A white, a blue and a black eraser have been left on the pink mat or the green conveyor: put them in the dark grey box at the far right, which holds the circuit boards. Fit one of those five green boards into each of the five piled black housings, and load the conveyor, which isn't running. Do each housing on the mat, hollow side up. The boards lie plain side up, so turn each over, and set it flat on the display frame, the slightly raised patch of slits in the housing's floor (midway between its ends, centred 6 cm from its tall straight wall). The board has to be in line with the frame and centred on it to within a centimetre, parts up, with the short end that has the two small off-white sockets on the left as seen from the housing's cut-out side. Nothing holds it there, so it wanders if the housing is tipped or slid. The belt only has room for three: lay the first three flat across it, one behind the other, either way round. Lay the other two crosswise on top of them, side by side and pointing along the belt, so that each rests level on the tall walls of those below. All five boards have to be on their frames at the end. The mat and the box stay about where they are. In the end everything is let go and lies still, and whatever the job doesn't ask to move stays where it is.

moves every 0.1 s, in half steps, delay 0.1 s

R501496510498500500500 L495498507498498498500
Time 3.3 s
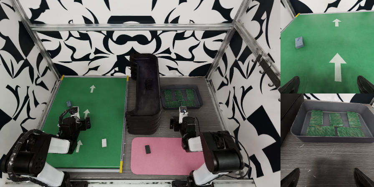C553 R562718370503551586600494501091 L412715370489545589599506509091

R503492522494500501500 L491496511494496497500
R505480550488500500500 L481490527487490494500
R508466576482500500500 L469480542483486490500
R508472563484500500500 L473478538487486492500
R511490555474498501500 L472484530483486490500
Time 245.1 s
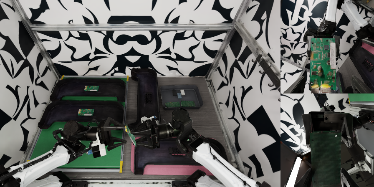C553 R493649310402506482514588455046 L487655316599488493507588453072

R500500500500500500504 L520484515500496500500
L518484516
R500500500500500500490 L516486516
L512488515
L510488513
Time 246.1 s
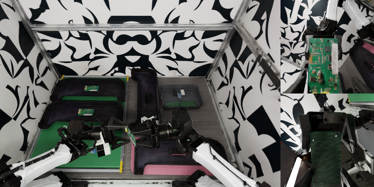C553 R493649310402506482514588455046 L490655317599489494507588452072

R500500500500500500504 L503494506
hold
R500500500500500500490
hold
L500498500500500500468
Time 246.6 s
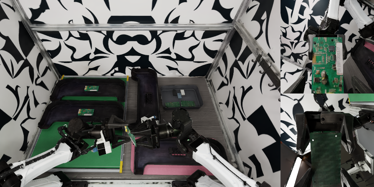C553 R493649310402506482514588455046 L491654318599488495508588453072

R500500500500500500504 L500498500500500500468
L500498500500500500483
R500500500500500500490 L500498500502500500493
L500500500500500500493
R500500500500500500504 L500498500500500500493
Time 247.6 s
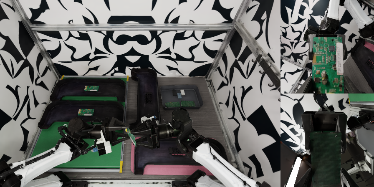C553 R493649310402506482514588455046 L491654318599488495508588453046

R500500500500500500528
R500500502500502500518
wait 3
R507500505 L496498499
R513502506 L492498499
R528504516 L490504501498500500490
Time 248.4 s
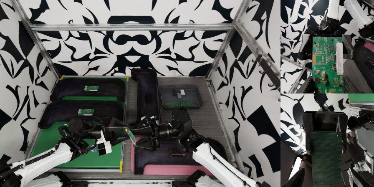C553 R493649311402506482513588455074 L491654318599489495508588452046

R543508522 L491512505495498505490
R552516529504500497500 L501530508485496512504
R552524529507498495500 L510546513476492517500
R540534531513502488500 L525562519469488526490
R527542533518506483500 L537572521464484531490
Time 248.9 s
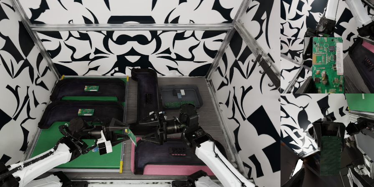C553 R502650319401508489512590457074 L491656319600493498505585448046

R519556534525508476500 L543578522461482538504
R517568538528514470500 L544584526459480540500
R522572543530516466500 L542588527459478544490
R528572545531516462500 L539590523459478544490
R535568548533516459500 L537586519459478544504
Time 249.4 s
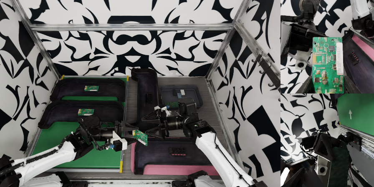C553 R505658327403523499522593472074 L500668321599514506494572431046

R541564549533514457500 L534586516459478544500
R547562548532512455474 L532584514459476544490
R553558551532512453474 L532582510459476544490
R559552551530510454474 L529582506457476542504
R563550550530510454488 L527582503457476542500
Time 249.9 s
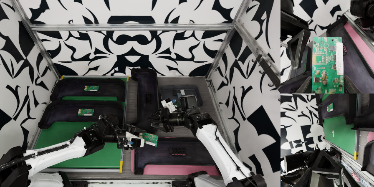C553 R513667337412545516543589489046 L508680322590541512487553416046

R567544550528508452494 L524582499459476542490
R571542549528508452500 L522582495459476544490
R575538550526506452500 L521582491459476544504
R577536548526506452500 L519582489459476544500
R579534548526506452500 L516584486459476544500
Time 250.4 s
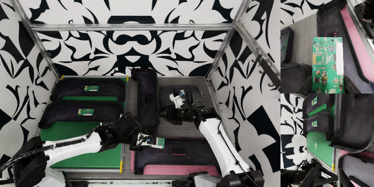C553 R525672348428562532566575503037 L515693322575565511487530406046

R581530546526504452500 L516584484459476544490
R583526547526504450500 L512580482463476541490
R583522549526504450500 L510574483465478539504
R584520551524504450500 L500560484472482530500
R586516553526504452500 L496548486477486523500
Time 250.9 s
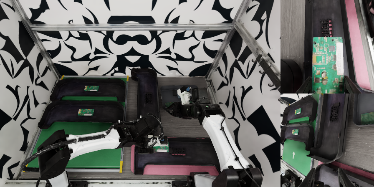C553 R540676357449573546585552511037 L521704320557582505495510401046

R584510555526504454500 L490534487484490516490
R575506550525504458500 L495524491487494512490
R565504546521502463500 L497520492491496507504
R543502535515502474500 L497520494493498505500
R538500529511502478500 L497520494493498505500
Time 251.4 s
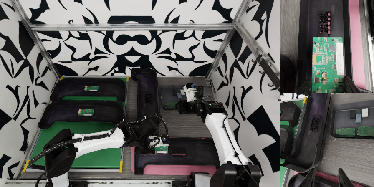C553 R553677365469576557595527515037 L520707319551586503499504400046

R534498526510502483500 L497520494493498505490
R536498526510502485500 L499518494494500503490
R531500524508504487500 L499510496496500501504
R527502521508502487500 L501502496
R521502519507502491500
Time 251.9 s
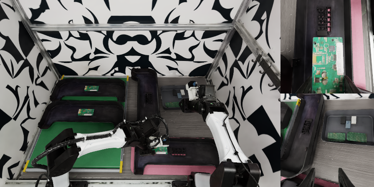C553 R558677368477575561597517516037 L520709318549587502500502400046

R520502517507502491500
R522504517505504491500 L502500498498502498490
R522506515503504492500
R518508512501504494500 L500500500500500500504
R513506510
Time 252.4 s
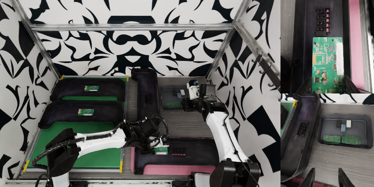C553 R561677370481574564598511516037 L520709318550587500500501400046

R509504509
R507504509 L500502502500500500490
R507504507
R507504507 L500502502500500500504
R507502505
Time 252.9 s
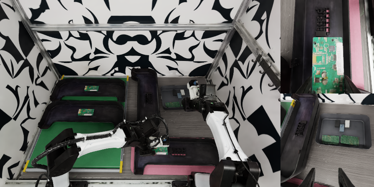C553 R562677371483575564598509516037 L520709318550587500500501400046

R504502503
L500500502500500500490
hold
L500500502500500500504
hold
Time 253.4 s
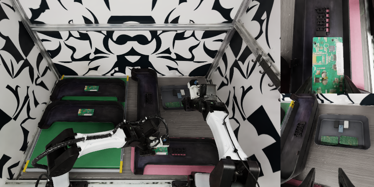C553 R563677372483574565598509515037 L520709318549587500500501400046

L512504502
L525506503
L551514507500500500490
L574516508
L569512505500500500504
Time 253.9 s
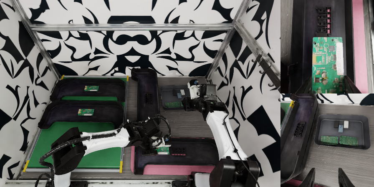C553 R563677372483574565598509515037 L524712319549587500499500400046

L569514503
L569516505
L571520507499496504500
L547520502497496506490
L534522499497496508504
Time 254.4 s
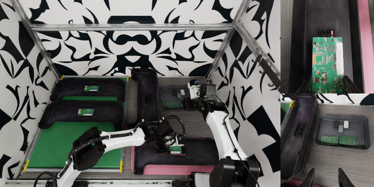C553 R563677372483574565598509515037 L541717321551586499498500400046

L526522499499496508500
L530520500499498506500
L526520499499498506490
L516520496499498506504
L510518497501498506500
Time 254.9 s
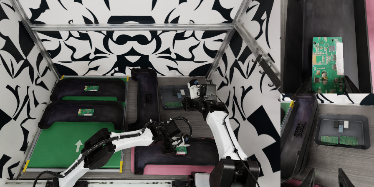C553 R563677372483574565598509515037 L548721322550587498498498400046

L505516495501498506500
L507514495
L505516495501498504490
L504518497501496504504
L502514498
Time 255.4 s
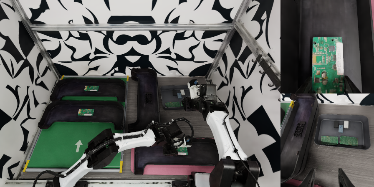C553 R563677372483574565598509515037 L549724322549587497498497400046

L502510498503498504490
L504506497
L504504499504498501504
L504502499
L504502499504498501490
